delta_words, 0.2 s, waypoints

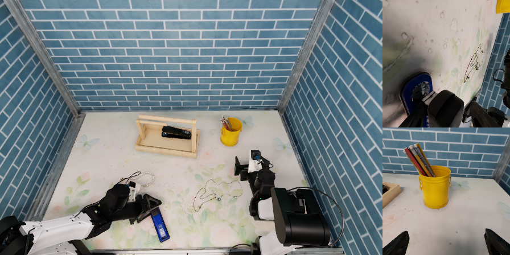R 238 775 488, -6 19 98, 100 -6 7, 93. L -143 840 306, 72 61 33, 55 -80 26, 55. Camera 884, 0 76 65, 100 0 0

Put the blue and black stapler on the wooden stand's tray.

R right 0 L left 2 down 2 near 1 tipaway 0 close 1
